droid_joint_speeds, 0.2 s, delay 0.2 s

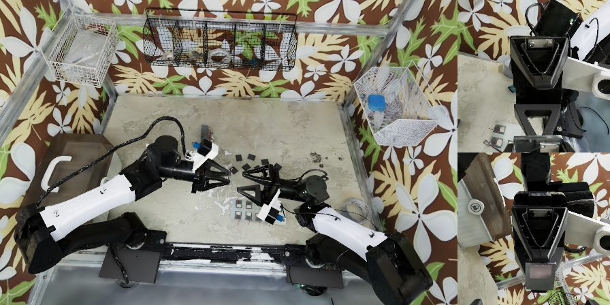R joints 34 57 13 62 -54 -61, 135 -42 273, -1 99 16, 27 -15 95, 65. L joints -44 54 37 2 45 -5, 140 12 285, 1 -98 -19, -96 -6 27, 28. Camera -169 -16 926, 52 3 -85, 9 -100 2

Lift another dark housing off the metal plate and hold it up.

[0.00, 0.00, 0.00, 0.00, 0.00, -0.01, 0.28, -0.01, 0.01, -0.01, 0.02, -0.02, -0.01, 0.84]
